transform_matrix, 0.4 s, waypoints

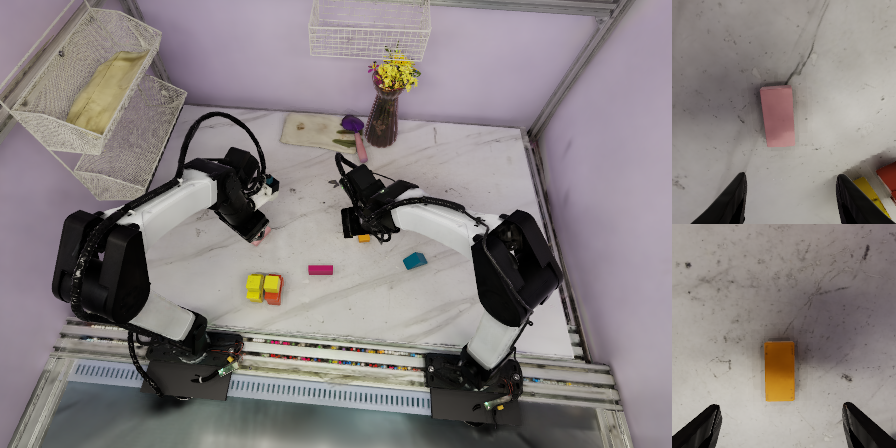R 313 -55 72, 38 7 -92, 21 -98 1, 81. L 268 221 80, 12 -8 -99, -56 -83 0, 53. Camera -129 -6 832, 50 3 -87, 9 -100 2
right matrix: 0.903 0.209 0.375 0.313 0.196 -0.978 0.072 -0.055 0.382 0.008 -0.924 0.072; gripper: 0.081
left matrix: 0.816 -0.565 0.123 0.268 -0.559 -0.825 -0.082 0.221 0.148 -0.002 -0.989 0.080; gripper: 0.053

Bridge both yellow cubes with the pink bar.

right matrix: 0.903 0.209 0.376 0.313 0.196 -0.978 0.072 -0.055 0.382 0.008 -0.924 0.072
left matrix: 0.852 -0.490 0.186 0.297 -0.479 -0.872 -0.104 0.216 0.213 0.000 -0.977 0.040; gripper: 0.054
